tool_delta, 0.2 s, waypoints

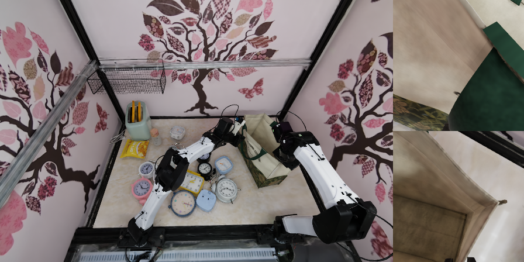R 405 670 375, 40 90 19, 50 -4 -86, 12. L 246 726 555, 81 48 34, 52 -32 -79, 7. Camera 891, 0 77 64, 100 1 0

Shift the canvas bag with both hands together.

R527499487502518498488 L513510509496508498493
